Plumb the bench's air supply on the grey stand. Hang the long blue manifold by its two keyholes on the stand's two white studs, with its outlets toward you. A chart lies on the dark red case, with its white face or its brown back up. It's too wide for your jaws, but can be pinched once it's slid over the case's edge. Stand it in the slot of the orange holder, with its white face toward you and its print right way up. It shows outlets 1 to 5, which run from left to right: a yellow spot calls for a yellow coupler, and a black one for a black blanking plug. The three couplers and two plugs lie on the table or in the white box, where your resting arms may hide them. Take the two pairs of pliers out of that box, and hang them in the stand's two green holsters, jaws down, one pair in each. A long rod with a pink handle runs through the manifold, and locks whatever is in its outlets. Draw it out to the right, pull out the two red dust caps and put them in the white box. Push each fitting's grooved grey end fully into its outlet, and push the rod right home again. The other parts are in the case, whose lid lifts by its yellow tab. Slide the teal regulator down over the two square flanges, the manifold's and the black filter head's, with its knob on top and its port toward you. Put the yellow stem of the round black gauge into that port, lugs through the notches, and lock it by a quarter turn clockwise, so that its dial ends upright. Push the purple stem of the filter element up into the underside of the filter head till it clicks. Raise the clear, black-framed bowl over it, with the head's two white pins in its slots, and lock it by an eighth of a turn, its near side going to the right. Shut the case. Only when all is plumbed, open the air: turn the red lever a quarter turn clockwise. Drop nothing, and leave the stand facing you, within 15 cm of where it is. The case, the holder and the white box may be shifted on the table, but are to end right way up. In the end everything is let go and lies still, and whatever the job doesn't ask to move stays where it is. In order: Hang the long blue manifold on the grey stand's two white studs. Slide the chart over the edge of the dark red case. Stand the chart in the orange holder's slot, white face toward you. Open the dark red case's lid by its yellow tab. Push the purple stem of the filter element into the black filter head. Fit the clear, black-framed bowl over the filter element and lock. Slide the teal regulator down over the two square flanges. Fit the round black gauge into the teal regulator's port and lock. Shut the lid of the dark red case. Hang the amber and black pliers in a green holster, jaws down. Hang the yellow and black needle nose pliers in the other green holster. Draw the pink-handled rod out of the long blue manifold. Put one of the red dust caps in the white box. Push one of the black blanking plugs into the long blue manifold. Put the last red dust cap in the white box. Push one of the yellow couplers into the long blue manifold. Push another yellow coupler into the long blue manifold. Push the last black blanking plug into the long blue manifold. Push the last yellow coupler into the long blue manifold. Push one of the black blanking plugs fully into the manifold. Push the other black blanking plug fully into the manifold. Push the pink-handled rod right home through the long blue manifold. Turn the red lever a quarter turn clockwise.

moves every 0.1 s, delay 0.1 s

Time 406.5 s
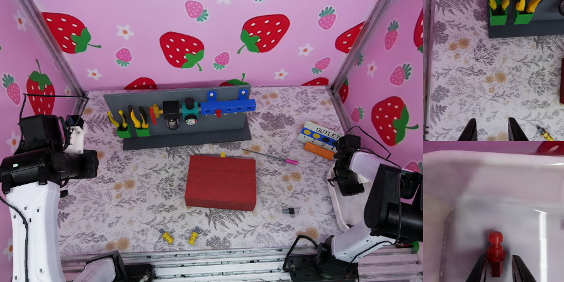C557 R625711342549587501506498400027 L420654334497587549600501504030

R501445503
R495451486497501503500
R489458471492501508500
R480476450486502515500
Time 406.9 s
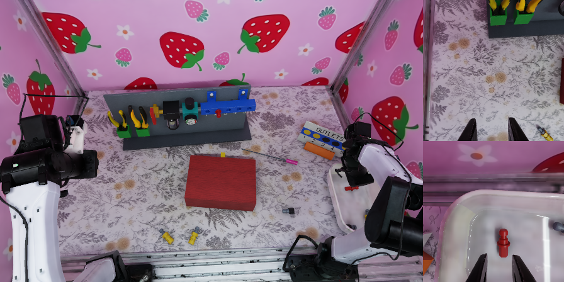C557 R625696343549587504506501400027 L420654334497587549600501504030

R474490435482502520500
R469502425482502521500
R465507421483501521500
R472516433487500516500
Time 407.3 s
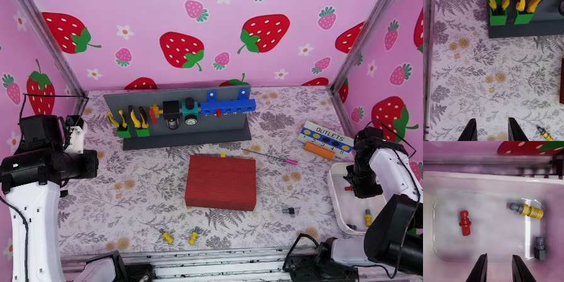C557 R619695324533594489503487401027 L420654334497587549600501504030

R481522450491499511500
R490521471495498507500
R497517487498498504500
R501507500
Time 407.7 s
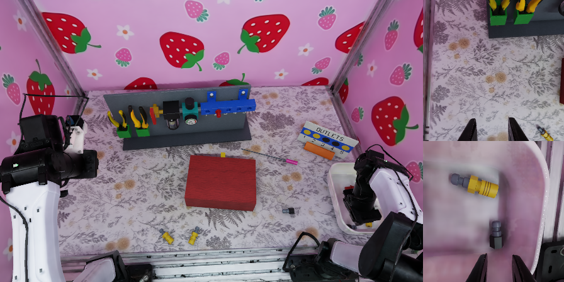C557 R614702310524595479504478403027 L420654334497587549600501504030

R502502503
hold
hold
R499499498
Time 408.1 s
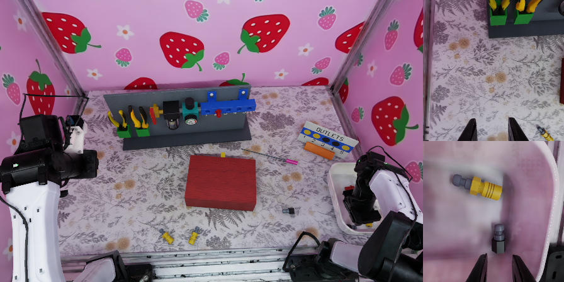C557 R615703312524595482505480402027 L420654334497587549600501504030

R498499498
R498499498
R499499498
R499499498
R499499498
R499499498
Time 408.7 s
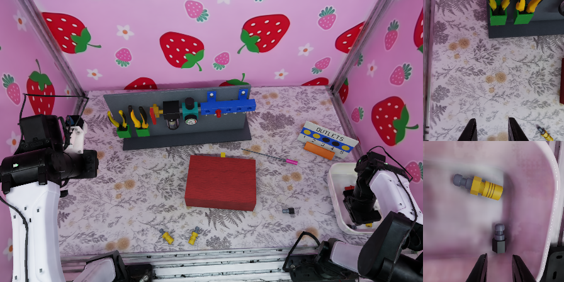C557 R615703312524595482505480402027 L420654334497587549600501504030

R499499498
hold
hold
hold
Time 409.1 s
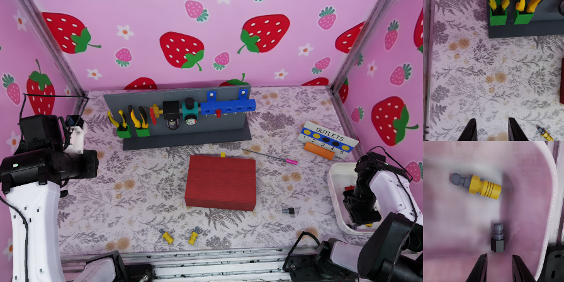C557 R615703311524595481505480402027 L420654334497587549600501504030

hold
hold
R502505499500500500495
R503509499500500500495
R503512498
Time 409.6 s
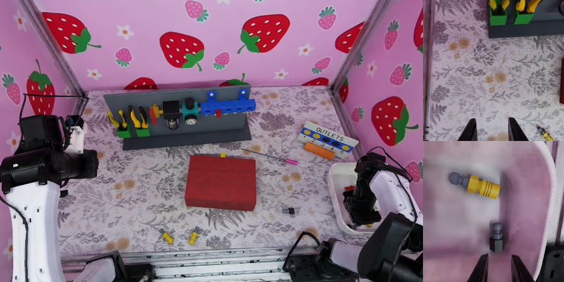C557 R615704310523595480505479402023 L420654334497587549600501504030

R504509502
R505508504
R505509504
R505511503
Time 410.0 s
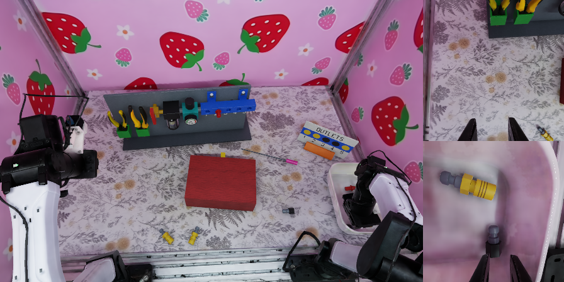C557 R615706309523595481505479402023 L420654334497587549600501504030

R505512502501501499500
R505510503
R504507504
R504505504
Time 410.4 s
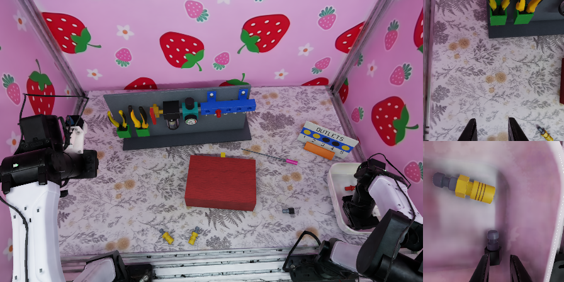C557 R616708309523595481504479402023 L420654334497587549600501504030

R504504504
R503504503
R502503503
R502503502
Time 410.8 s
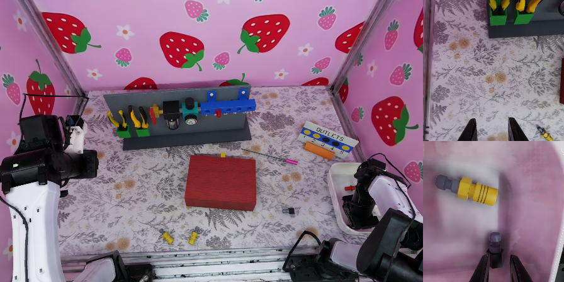C557 R616709309523595481504480402023 L420654334497587549600501504030

R502501502
hold
hold
hold
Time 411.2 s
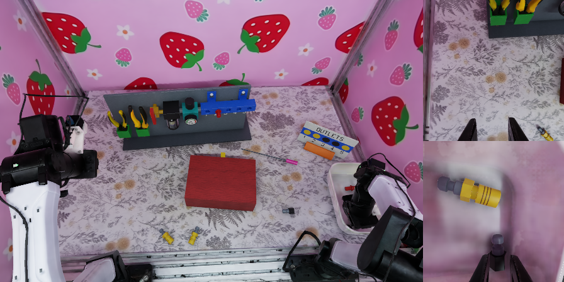C557 R616709310524595481504480402023 L420654334497587549600501504030

hold
R502504498
R502508498
R503510497
R502507499
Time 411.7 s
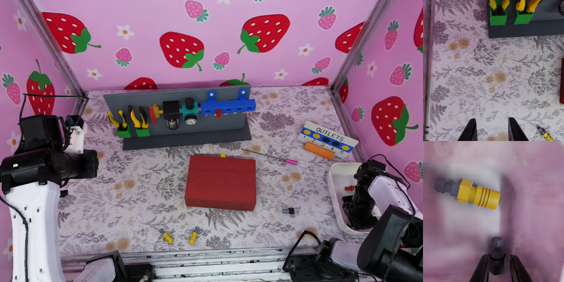C557 R617711309523595481504480402023 L420654334497587549600501504030

R503506499
R503507499
R503509498
R502510497499501500500
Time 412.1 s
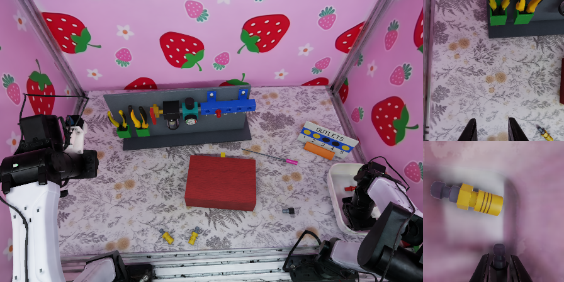C557 R618713309523595482504480402023 L420654334497587549600501504030

R502507498
R501504498
hold
hold
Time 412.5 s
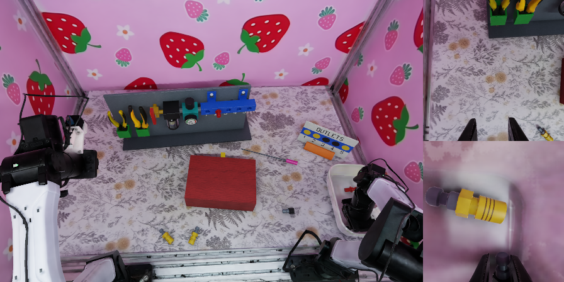C557 R618715309523595481503480402023 L420654334497587549600501504030

hold
R500500499500500500477
R500500499500500500477
R500500499500500500488
